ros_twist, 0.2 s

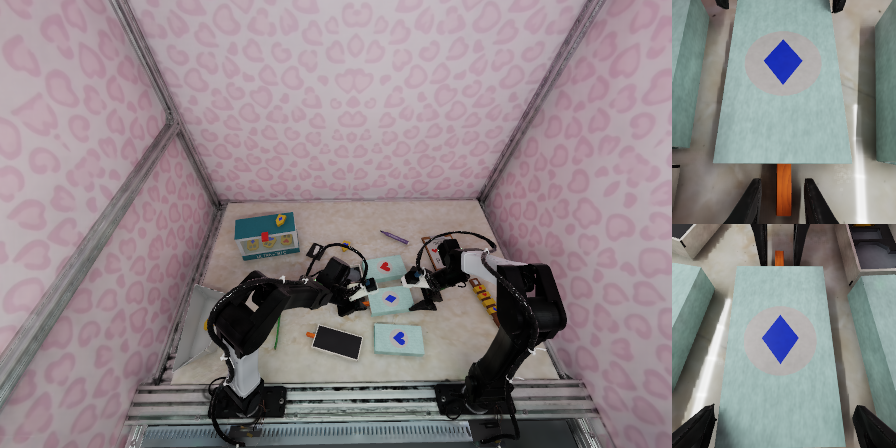R 289 -173 41, -6 70 -71, 99 10 2, 91. L 269 -20 22, 8 -70 -71, -99 -12 1, 30. Camera -112 66 893, 64 0 -77, -1 -100 0

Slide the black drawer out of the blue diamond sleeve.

right_twist: {linear: {x: -0.004, y: 0.005, z: -0.021}, angular: {x: 0.00, y: 0.00, z: 0.00}}
right_gripper: {position: 0.092}
left_twist: {linear: {x: 0.000, y: -0.002, z: 0.001}, angular: {x: 0.00, y: 0.00, z: 0.00}}
left_gripper: {position: 0.031}
